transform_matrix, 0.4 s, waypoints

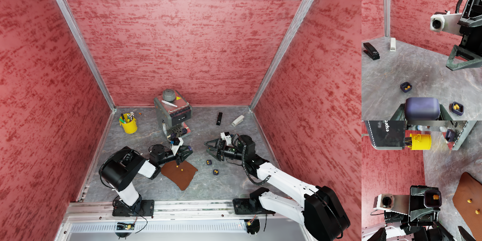R 240 -76 200, 39 88 -27, -5 -27 -96, 65. L 253 20 151, 36 -93 -7, -92 -36 16, 30. Camera -139 79 870, 64 -2 -77, -2 -100 1
right matrix: 0.918 -0.050 0.392 0.240 -0.390 -0.274 0.879 -0.076 0.064 -0.960 -0.271 0.200; gripper: 0.065
left matrix: 0.177 -0.918 0.356 0.253 -0.007 -0.362 -0.932 0.020 0.984 0.163 -0.071 0.151; gripper: 0.030

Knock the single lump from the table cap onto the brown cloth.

right matrix: 0.937 -0.068 0.344 0.231 -0.348 -0.295 0.890 -0.083 0.040 -0.953 -0.300 0.190; gripper: 0.066
left matrix: 0.079 -0.986 0.146 0.200 -0.415 -0.165 -0.894 0.104 0.906 0.010 -0.423 0.075; gripper: 0.019
